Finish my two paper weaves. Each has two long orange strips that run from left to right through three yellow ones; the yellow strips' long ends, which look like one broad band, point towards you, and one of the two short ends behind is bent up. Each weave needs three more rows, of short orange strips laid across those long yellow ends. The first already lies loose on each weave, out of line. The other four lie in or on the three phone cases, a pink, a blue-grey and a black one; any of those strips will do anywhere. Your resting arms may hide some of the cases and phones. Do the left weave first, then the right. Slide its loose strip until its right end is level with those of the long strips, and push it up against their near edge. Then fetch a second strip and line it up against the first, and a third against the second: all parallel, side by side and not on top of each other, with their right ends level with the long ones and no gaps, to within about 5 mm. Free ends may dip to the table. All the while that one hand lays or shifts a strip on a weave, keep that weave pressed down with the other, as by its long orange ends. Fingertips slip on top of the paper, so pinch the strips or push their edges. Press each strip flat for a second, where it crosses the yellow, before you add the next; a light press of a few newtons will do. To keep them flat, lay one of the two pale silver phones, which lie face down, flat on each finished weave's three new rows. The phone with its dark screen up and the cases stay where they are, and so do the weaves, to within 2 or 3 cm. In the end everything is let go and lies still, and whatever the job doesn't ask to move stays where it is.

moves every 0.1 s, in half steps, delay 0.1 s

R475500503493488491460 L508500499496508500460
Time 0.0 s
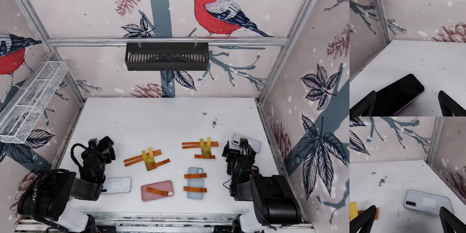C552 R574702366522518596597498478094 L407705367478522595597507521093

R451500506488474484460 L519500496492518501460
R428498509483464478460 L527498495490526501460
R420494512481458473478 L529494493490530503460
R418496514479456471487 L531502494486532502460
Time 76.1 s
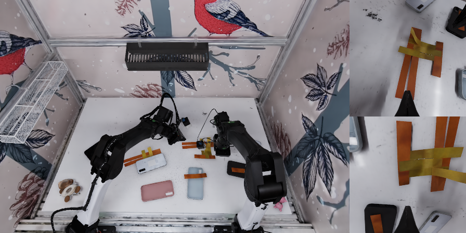C552 R552714360499599513504487599000 L511715379572569504521484404000

L512510518503502490500
L510510513501502492500
L507506509
L505498505
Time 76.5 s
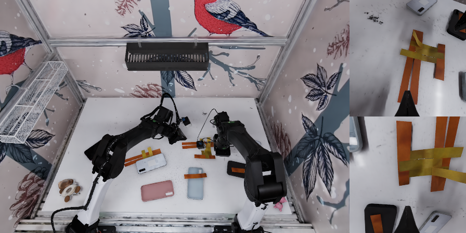C552 R552714360499599513504487599000 L513717381574567504520484403000

L504492502
L502494500
hold
hold
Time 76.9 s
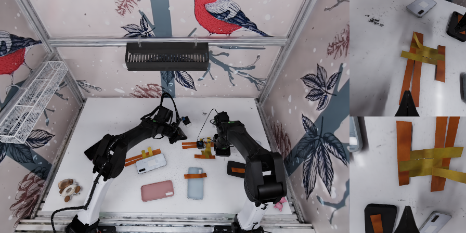C552 R552714360499599513504487599000 L513716382575565504519484403000

hold
R478510501496500500533 L496524500500500504500
R455518503494500501533 L496550501497502508500
R437528504492502501522 L496558501497502508500
R427530503490502501500 L496564500495502509500
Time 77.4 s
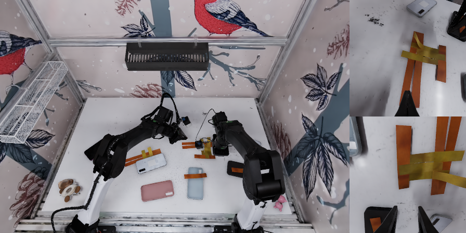C552 R549716361499599511504489599032 L513718382575566504519484403000

R431526506492504501500 L492548497497502508500
R441522505492504501500 L494528499501502506500
R451516502494506501500 L494516501501502504500
R470520498492504499500 L492520499501502506500
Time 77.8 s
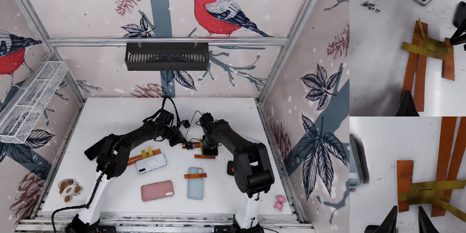C552 R538721362499600507503493600032 L513724382574568502520481404000

R484524496490504499500 L490524499499502508500
R493526495490504499500 L488528497499500510500
R495520493492502499500 L488528497499500510500
R495514493494502499500 L485530494497500510500
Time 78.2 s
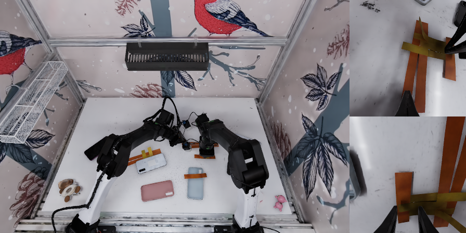C552 R536724362500600503504497600032 L513725382574568501519481404000

R495514495494500499500 L483534492497500512500
R495518495492500499500 L481540490494500513500
R495520495492500499500 L481538492494500513500
R495520493492500499500 L483536492497500512500
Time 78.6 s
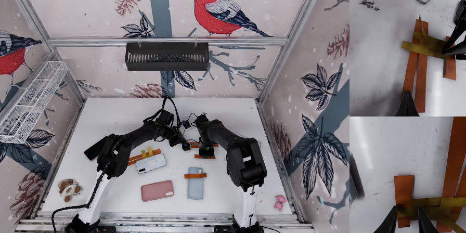C552 R536727362501600501505499600032 L513726381573568501519481404000

R495512493494500499500 L485530494497498512500
R495506493 L484526496499498510500
R495506493 L484526496499498510500
R497506494 L484526496499498510500
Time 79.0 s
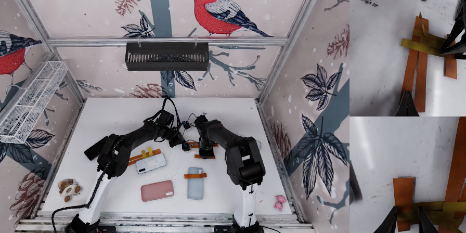C552 R536728362501600500505500600032 L513727381573569500519480404000

R495506493 L486526496499498510500
R495506493 L486526496499498510500
R497506494 L486524496497498510500
R497506494 L487524494497498510500
R497506494 L487524494495498507500
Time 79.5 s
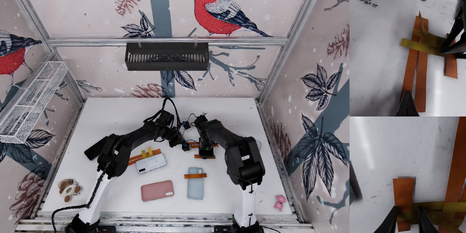C552 R536728362501600500505500600032 L513727381573569500518481404000

R497506494 L489522495495498507500
R497506494 L489522495495498507500
R497506494 L489522495495498507500
R497506494 L489522495495498507500
R497506494 L489520495495498507500
R497506494 L489520495495498507500
R499506494 L489520495495498507500
R499506494 L489520495495496507500
R499506494 L489520495495496507500
R499506494 L489520495495496507500
R499506494 L489520495495496507500
R499504494 L489520495495496507500
R499504494498500502478 L489520495495496507500
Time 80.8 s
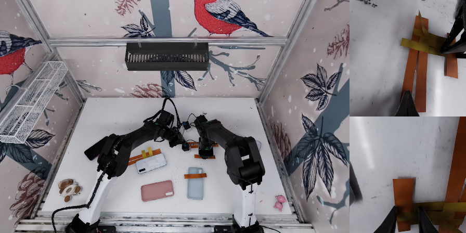C552 R536728362502600500505500600032 L513727381573569500518482403000

R499504496498500502478 L489520495495496507500
R499506494498500500487 L489520495495498507500
R503506492496500500495 L489520493493498507500
R503506492496500500495 L489520493493498507500
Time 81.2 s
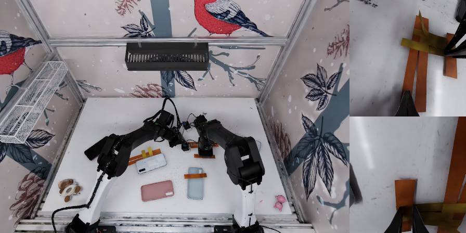C552 R535728362501600500505500600016 L513727381573569501518482403000

R503504494496500500495 L491520493493498507500
R502484500504502500505 L491520493493498507500
R501464508510502503500 L491520495495498507500
R513468522508498501500 L491518495495498507500
R522470533504494500500 L491520495495498507500
R529472542504492500500 L491520493493498507500
R527472544506494501500 L491520493493498507500
R531474544508496499500 L491520493493498507500
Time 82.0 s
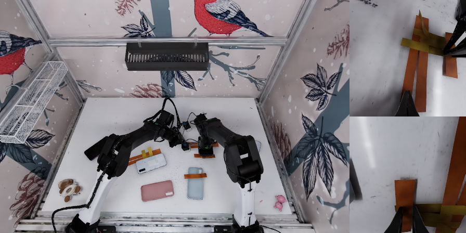C552 R535728363500600497502503600016 L513727381572569501518482403000

R533476544510496497500 L491520495495498505500
R535476547511496495500 L491520495495498505500
R536478549513496496500 L491520493493498507500
R536478551513496496500 L491520493493498507500
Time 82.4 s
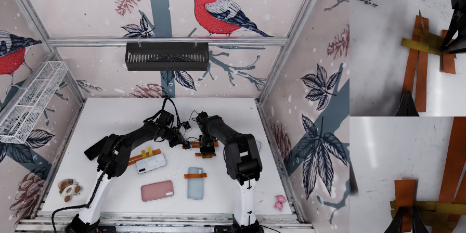C552 R537727365499600494499506600016 L513727381572569501518482403000

R536478551513496496500 L491520493493498507500
R538480551515496496500 L491520495495498505500
R535480547515498494500 L491518495495498505500
R531480544515500494500 L491520493493498507500
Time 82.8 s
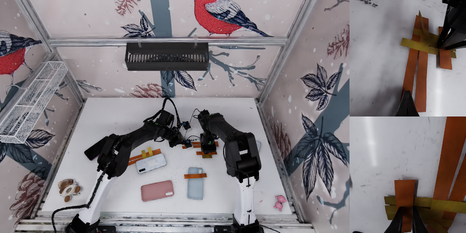C552 R539727367498600492496508600016 L513727381572569501518482403000

R529480542515500494500 L491520493493498507500
R527480540517502494500 L491520493493498507500
R527480540517502494500 L491520495495498505500
R527480540519502494500 L491520495495498505500
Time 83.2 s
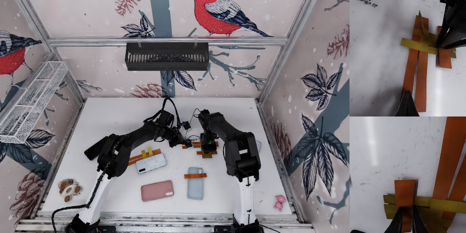C552 R539727367498600491495509599016 L513727381572569501518482403000

R526480537517502494500 L491520493493498507500
R515482528513502496500 L489520493493498507500
R500482514508500499500 L491520493493498507500
R493486505 L491520493493498505500
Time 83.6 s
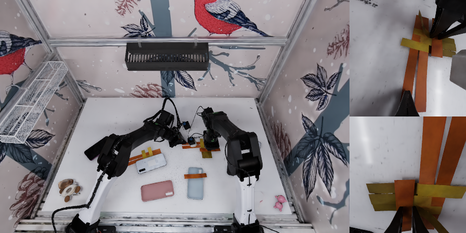C552 R543727372501600497497503600016 L513727381572569501518482403000

R494490497 L491520495495498505500
R496490498 L491520493493498507500
R496490498 L491520493493498507500
R496490498 L491520493493498507500
R496490498 L491518495493498505500
R496490498 L491518495495498505500
R496490498 L491518493495498505500
R498492498 L491520493493498507500
R499496496 L491520493493498507500
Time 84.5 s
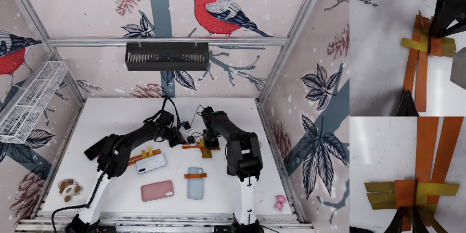C552 R543726373501600499497501600016 L513727381572569501518482403000

R499500496 L491520493493498507500
R499502496 L491518495495498505500
L491518495495498505500
L491520493493498507500
L491520493493498507500
R500506502 L491520493493498507500
R500512504498500500500 L491518495493498505500
R500512504 L491518495493498505500
R500512504 L491518493493498505500
R500510504 L491518493493498507500
R500510504 L491520493493498507500
R500512504 L491520493493498507500
